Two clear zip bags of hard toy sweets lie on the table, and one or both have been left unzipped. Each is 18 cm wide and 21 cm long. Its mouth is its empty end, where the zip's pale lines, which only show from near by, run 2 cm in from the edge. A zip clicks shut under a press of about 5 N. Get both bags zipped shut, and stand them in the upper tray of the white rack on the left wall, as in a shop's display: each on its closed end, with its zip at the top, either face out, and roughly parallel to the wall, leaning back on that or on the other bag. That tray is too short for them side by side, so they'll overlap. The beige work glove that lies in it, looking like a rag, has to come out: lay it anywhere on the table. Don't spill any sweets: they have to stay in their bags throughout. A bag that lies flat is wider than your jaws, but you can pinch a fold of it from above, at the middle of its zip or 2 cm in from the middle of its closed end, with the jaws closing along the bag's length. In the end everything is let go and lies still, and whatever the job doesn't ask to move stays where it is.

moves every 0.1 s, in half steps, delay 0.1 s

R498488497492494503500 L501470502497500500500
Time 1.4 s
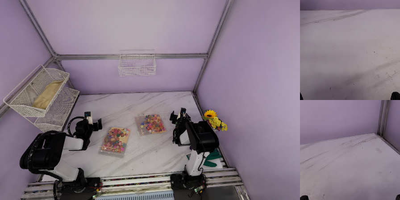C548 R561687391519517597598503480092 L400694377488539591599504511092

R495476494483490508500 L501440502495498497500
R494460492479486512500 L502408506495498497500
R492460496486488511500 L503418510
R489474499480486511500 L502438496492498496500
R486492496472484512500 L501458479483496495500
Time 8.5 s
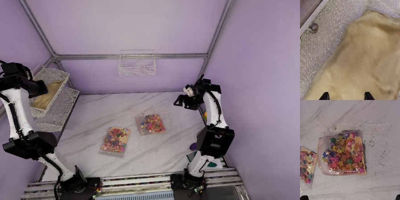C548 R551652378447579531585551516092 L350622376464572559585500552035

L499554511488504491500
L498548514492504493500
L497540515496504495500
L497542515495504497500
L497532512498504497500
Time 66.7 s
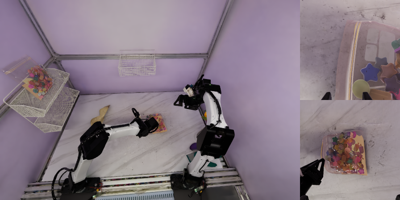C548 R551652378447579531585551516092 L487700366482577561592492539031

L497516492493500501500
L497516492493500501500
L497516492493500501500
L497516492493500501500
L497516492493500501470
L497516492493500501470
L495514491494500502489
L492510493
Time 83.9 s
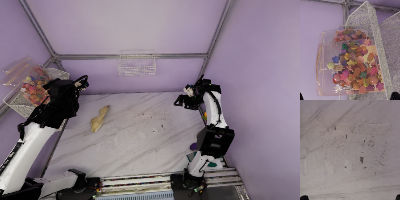C548 R551652378447579531585551516092 L393600358431518570520598495092

hold
hold
hold
hold
hold
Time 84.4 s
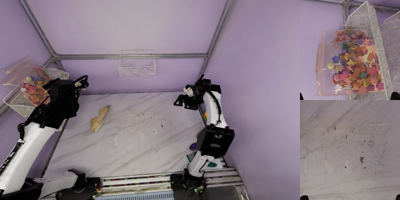C548 R551652378447579531585551516092 L393600358431518570520598495092

done
